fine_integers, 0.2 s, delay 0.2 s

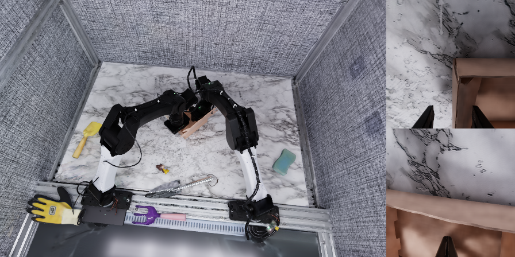R 412 -18 16, -12 38 -91, 70 -62 -35, 0. L 336 48 34, 1 -1 -100, 73 -69 1, 42. Camera -106 -50 915, 46 3 -89, 9 -100 2
41212,-1796,1583,-25065,-10757,-565,0,33588,4796,3373,28717,12401,-2,4201

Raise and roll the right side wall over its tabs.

40526,-3101,-1018,-25594,-10721,308,0,33758,4661,3191,28650,12370,48,4310
